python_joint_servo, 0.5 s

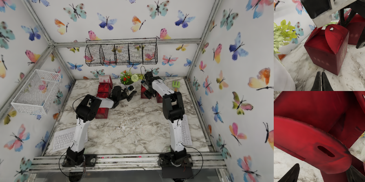R joints 18 125 105 -53 10 -26, 475 -187 86, 32 -8 -94, 61 -74 27, 81. L joints -28 136 80 39 28 22, 496 -46 82, 53 -81 -25, -85 -47 -25, 5. Camera -147 -82 893, 63 2 -78, 0 -100 -3
right.servo_j([0.314, 2.188, 1.839, -0.933, 0.181, -0.448])
right.gripper.move(0.081)
left.servo_j([-0.484, 2.368, 1.398, 0.685, 0.490, 0.378])
left.gripper.move(0.005)

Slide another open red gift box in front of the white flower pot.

right.servo_j([0.318, 2.363, 2.066, -0.991, 0.152, -0.493])
right.gripper.move(0.082)
left.servo_j([-0.546, 2.476, 1.539, 0.679, 0.408, 0.350])
left.gripper.move(0.004)
